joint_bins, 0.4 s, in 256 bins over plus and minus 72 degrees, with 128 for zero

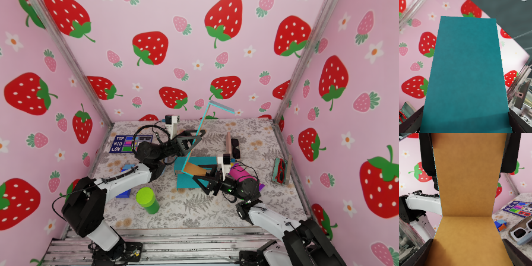R joints 32 77 26 68 -42 45, 238 -26 293, 26 94 23, 83 -9 -54, 80. L joints -32 97 63 69 42 -64, 320 -26 415, 17 -89 43, -81 13 57, 79. Camera -77 -64 900, 64 6 -76, 7 -100 -2

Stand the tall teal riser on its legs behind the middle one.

128 128 128 128 128 128 255 128 128 128 128 128 128 100
